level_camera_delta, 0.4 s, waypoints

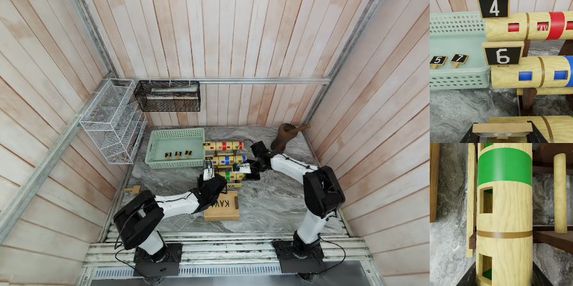R 150 831 460, -47 87 11, -5 -15 99, 45. L -31 779 443, -4 43 90, 100 2 4, 43. Camera 904, 0 77 63, 100 0 0

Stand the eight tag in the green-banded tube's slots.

R502502502501500499489 L500510500497500503489
